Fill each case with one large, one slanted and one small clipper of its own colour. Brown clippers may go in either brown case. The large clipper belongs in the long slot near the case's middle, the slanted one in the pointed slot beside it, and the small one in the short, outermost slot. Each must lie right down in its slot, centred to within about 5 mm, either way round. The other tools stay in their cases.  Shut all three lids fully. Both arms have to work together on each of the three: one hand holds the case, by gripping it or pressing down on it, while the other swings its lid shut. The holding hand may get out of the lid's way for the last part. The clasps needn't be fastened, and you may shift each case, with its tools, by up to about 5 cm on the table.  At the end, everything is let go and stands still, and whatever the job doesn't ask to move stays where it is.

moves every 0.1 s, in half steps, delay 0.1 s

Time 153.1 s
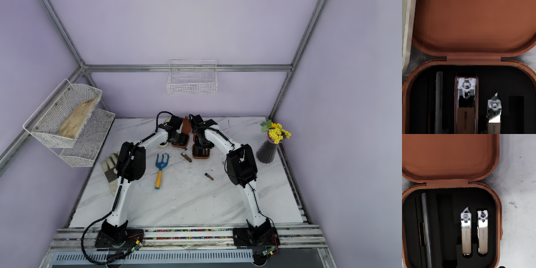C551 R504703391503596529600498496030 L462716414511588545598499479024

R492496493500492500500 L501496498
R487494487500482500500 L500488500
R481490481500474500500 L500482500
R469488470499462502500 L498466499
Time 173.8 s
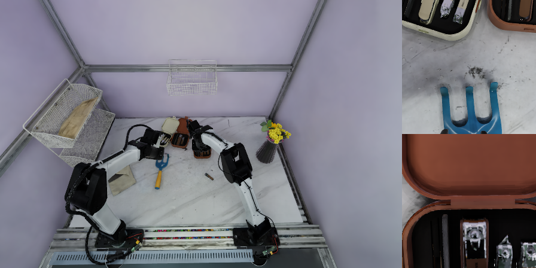C551 R499715395500595530600499503017 L438702379507589546599499486024

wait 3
R500498500498500499514 L503498499500504500505
R502500501498500499506 L507498497499508502505
R502498501498500499505 L515496495498516503500
R500496500 L523496493496524507500
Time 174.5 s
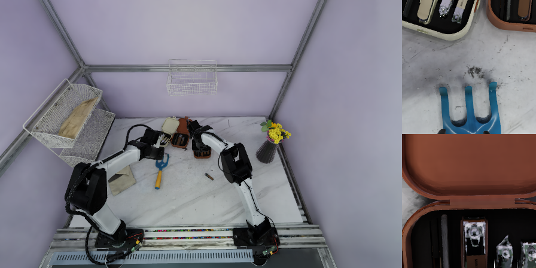C551 R499715395500595530600499502025 L438702378508589546599498485027

R500490500 L536492491493536508500
R501482498 L544486493493544508500
R507466500 L556478492495552509500
R513454501500502500500 L558478488495556509500
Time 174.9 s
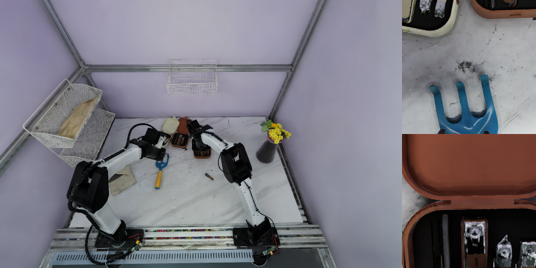C551 R499714395500595530600499502023 L441702377511591541596501472027

R535440504499506502500 L559482484493560508500
R556428508498512503500 L557486483492560509500
R577426511499516506500 L554488483493556508500
R585422514499518509500 L552488482494554506500
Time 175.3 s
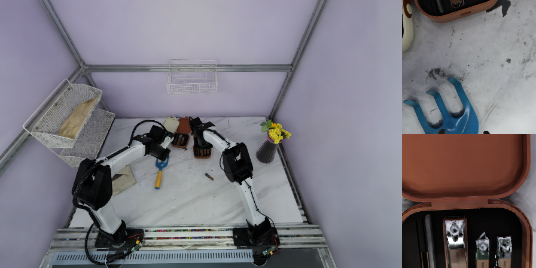C551 R505711396503596527600498498023 L449701377517593534586503448027

R575424510503516511500 L545490483495546504500
R572436508503516511500 L543490484496546502500
R571452505503516511500 L544492485496546502500
R566464500500514512500 L543490486496544502500
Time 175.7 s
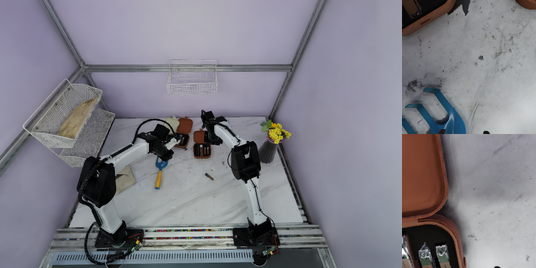C551 R519706400503596527599500487023 L455701375521594527573503432027

R566474500500514512500 L550490486497548501500
R560476505503514511500 L555492482496552500500
R541472506505510510500 L559492479496558500500
R524470507508506510500 L563494477496560500500
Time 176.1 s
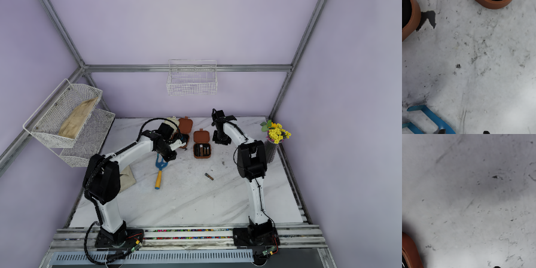C551 R531707400504597523597502477023 L461701374525595520557502418027

R505464503509502508500 L562494474497562498500
R496462502509500508500 L560492473496562495500
R492460502508498507500 L560492473496562495500
R495460501509498505500 L560492473495562492500
